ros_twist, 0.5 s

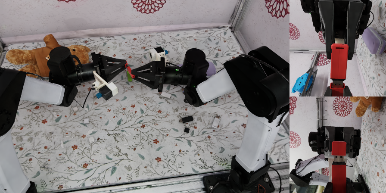R 328 -30 184, 16 99 2, 4 2 -100, 17. L 373 10 186, 18 -98 0, 0 0 -100, 16. Camera -117 -1 691, 57 -7 -82, -12 -99 0

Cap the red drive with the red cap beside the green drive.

right_twist: {linear: {x: 0.000, y: -0.005, z: -0.005}, angular: {x: 0.00, y: 0.01, z: -0.16}}
right_gripper: {position: 0.000}
left_twist: {linear: {x: 0.003, y: 0.003, z: 0.001}, angular: {x: 0.00, y: 0.00, z: 0.00}}
left_gripper: {position: 0.000}
